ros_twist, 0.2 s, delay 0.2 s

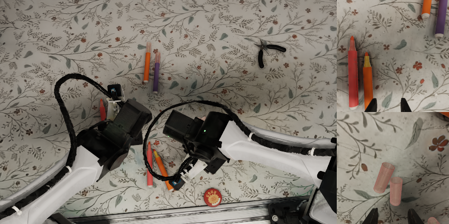R 170 -51 43, -1 -2 -100, 75 66 -2, 32. L 269 149 70, 51 0 -86, 1 -100 0, 29. Camera 50 46 849, 30 -2 -96, -9 -100 -1

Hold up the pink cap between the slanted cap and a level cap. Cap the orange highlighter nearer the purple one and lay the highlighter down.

right_twist: {linear: {x: 0.003, y: 0.000, z: 0.000}, angular: {x: 0.00, y: 0.00, z: 0.00}}
right_gripper: {position: 0.033}
left_twist: {linear: {x: 0.014, y: 0.002, z: -0.047}, angular: {x: 0.00, y: 0.00, z: 0.00}}
left_gripper: {position: 0.030}
